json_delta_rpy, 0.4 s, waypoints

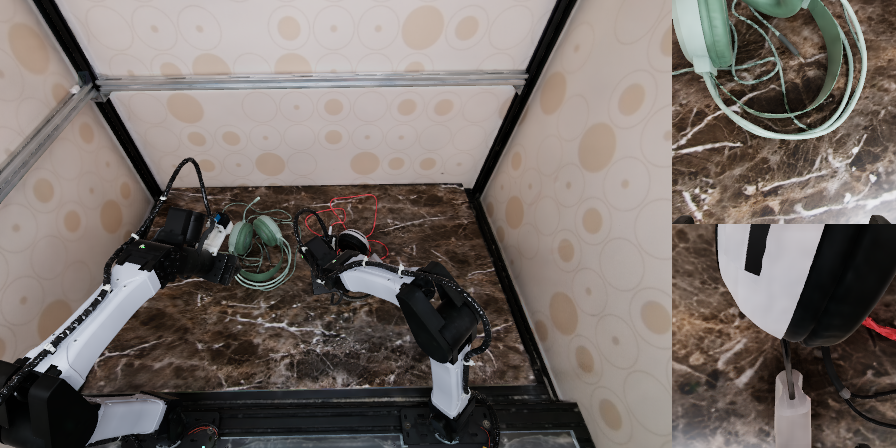R 351 -50 54, 47 5 -88, 15 -99 3, 59. L 321 209 189, 49 -20 -85, -37 -93 0, 72. Camera -130 -54 880, 64 -1 -77, -2 -100 0

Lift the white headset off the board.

{"right": {"position": {"x": 18.0, "y": 1.6, "z": -27.5}, "rotation": {"roll": 1.4, "pitch": -0.8, "yaw": 0.7}}, "left": {"rotation": {"roll": 0.0, "pitch": -0.1, "yaw": 0.1}, "grip": 0.76}}
